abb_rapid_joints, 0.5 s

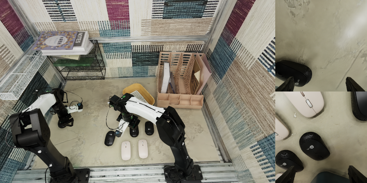R joints 50 116 99 -73 0 -99, 251 -14 105, -2 -2 -100, 52 86 -2, 80. L joints 13 104 76 -65 0 70, 308 379 79, -6 -2 -100, -83 -56 6, 79. Camera -115 -65 875, 63 -1 -78, -3 -100 -1
T_ROB_R: MoveAbsJ [50.1,116.4,98.6,-73.4,0.4,-99.3], vmax, fine, tool0;
T_ROB_R: g_MoveTo 79.8;
T_ROB_L: MoveAbsJ [13.2,103.9,76.0,-65.0,0.4,69.8], vmax, fine, tool0;
T_ROB_L: g_MoveTo 79.5;

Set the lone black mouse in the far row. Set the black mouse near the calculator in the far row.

T_ROB_R: MoveAbsJ [58.9,126.3,111.4,-75.5,0.5,-102.8], vmax, fine, tool0;
T_ROB_R: g_MoveTo 80.3;
T_ROB_L: MoveAbsJ [20.3,110.0,83.9,-64.6,-0.3,62.0], vmax, fine, tool0;
T_ROB_L: g_MoveTo 79.8;
